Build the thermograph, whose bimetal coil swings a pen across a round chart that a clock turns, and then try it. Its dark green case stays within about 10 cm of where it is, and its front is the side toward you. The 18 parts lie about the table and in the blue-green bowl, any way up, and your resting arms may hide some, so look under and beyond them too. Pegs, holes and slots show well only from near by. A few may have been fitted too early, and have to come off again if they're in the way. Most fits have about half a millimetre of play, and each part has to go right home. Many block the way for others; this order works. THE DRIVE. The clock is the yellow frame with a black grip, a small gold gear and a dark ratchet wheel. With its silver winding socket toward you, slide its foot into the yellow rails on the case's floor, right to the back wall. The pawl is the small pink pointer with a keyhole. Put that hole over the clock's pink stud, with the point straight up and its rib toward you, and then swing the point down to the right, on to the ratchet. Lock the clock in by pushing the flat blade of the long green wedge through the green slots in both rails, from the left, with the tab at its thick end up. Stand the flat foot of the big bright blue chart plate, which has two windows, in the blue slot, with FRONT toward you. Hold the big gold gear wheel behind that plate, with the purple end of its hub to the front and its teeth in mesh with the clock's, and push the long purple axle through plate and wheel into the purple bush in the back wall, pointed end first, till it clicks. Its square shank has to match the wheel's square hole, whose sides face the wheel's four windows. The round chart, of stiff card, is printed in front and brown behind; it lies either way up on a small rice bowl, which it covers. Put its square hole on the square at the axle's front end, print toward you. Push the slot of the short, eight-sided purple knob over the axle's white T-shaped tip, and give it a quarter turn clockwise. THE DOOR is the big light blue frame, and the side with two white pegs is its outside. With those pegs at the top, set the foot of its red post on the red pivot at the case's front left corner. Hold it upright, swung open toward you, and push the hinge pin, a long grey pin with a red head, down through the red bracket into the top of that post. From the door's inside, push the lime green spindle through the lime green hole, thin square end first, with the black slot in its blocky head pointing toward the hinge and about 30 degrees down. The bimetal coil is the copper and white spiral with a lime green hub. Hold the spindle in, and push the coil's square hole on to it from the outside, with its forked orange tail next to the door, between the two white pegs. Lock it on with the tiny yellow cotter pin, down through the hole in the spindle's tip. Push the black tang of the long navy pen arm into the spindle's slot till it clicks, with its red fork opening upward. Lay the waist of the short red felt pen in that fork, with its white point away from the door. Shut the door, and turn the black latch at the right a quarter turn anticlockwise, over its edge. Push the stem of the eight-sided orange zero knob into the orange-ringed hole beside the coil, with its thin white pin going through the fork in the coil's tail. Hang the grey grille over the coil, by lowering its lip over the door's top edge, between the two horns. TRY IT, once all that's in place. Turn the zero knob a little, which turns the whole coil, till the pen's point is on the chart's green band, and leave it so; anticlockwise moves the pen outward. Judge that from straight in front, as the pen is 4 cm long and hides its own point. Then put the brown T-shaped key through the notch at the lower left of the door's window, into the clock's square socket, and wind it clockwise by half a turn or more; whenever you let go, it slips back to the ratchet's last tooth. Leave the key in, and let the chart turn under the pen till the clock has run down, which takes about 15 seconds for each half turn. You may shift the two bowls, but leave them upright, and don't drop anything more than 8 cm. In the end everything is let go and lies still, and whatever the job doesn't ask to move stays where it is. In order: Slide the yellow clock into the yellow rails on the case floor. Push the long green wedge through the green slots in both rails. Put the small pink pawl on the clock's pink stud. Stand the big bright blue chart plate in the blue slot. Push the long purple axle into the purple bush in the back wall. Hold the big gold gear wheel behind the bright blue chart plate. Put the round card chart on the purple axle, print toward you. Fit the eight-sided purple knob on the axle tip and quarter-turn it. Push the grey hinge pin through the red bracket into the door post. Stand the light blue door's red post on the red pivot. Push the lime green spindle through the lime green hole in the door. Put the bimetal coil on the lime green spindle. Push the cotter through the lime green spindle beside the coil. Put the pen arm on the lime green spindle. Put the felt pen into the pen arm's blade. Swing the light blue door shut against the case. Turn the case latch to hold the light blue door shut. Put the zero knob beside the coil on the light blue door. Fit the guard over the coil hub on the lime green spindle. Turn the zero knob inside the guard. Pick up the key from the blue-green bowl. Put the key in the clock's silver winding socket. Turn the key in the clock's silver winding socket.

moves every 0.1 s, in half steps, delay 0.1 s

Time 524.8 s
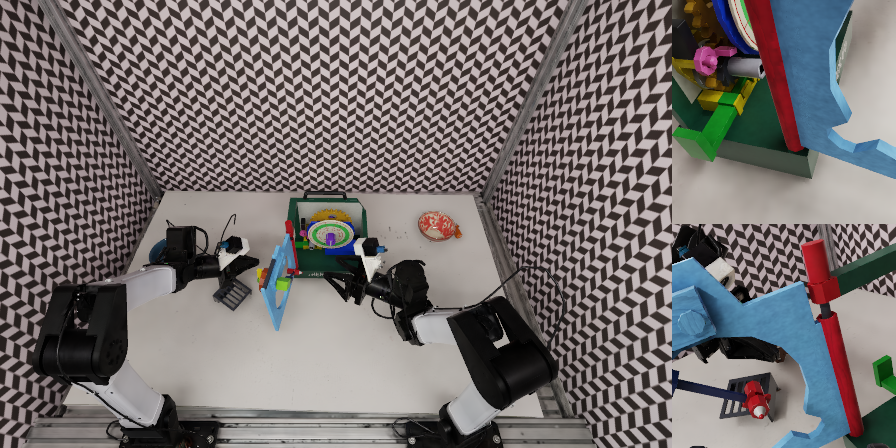C550 R496670358410502544542529586061 L448687370585538538534517407000

R519488513486524523500 L531530441493510474500
R519488513486526523500 L527530440492510478500
R520492511484526524500 L526532432490510479500
R526492512481530527500 L525534434487510482500
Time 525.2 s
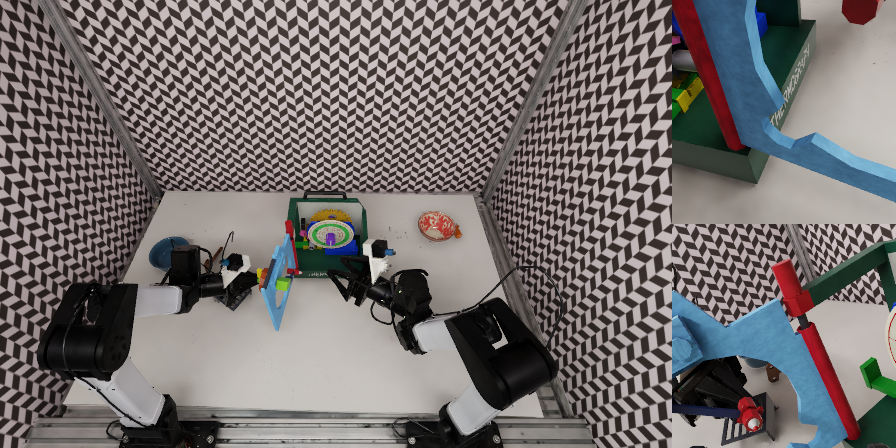C550 R498669358415497553547541578061 L452694361589531534533508406000

R529488515481534530500 L521530439487508485500
R533488514479536534500 L514514458491506489500
R536484517479538537500 L509502474496506493500
R540484516479540537500 L508494485499506493500
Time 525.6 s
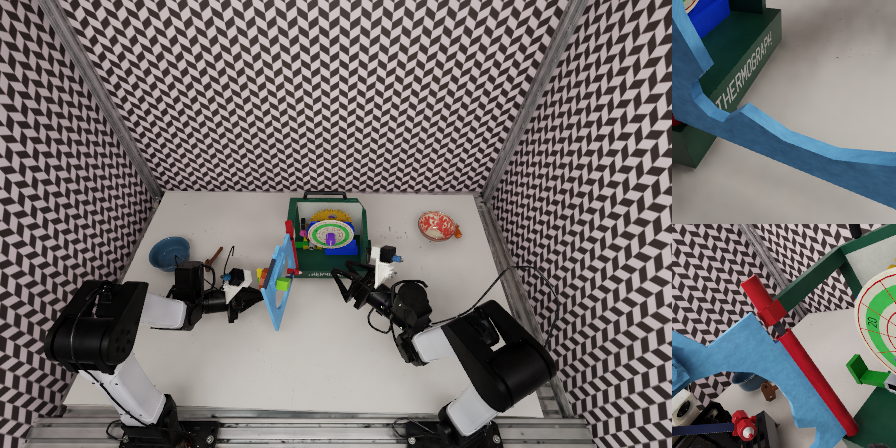C550 R501670358424494564551556566061 L454700354591528530531500405000

R540484516479540537500 L508496485498504494500
R540490513479540537500 L507498483498504494500
R540498513479540537500 L507500483499504496500
R540510513476542537500 L505500485497504497500
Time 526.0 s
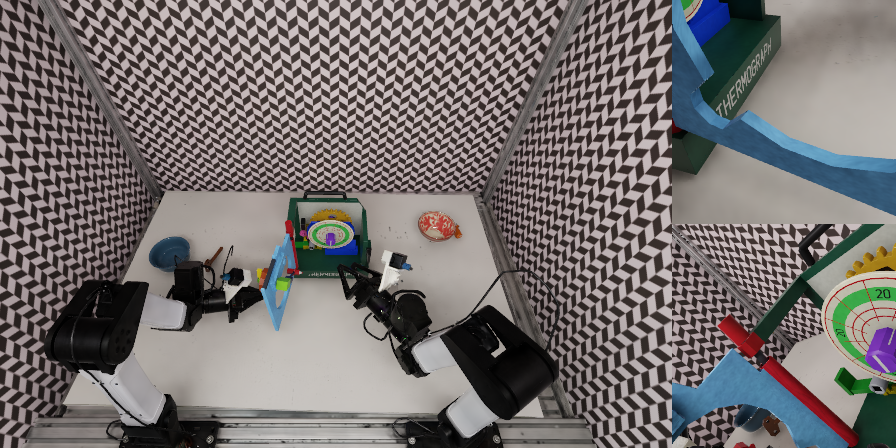C550 R505669358437491577550571549061 L454699354592527530531501405000

R542514514476542537500 L504500489
R543522513475542535500 L500500494
R543532513472542532500 L500500497
R540540510471540531500
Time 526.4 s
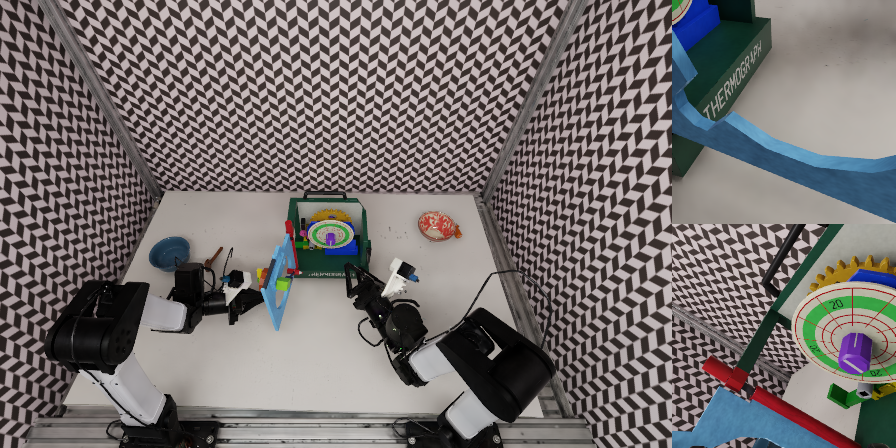C550 R509670358452491587543584532061 L455699352592526528529500404000

R540544510470540529500
R541552507467540529500
R539556506465540527500
R538556504466540524500
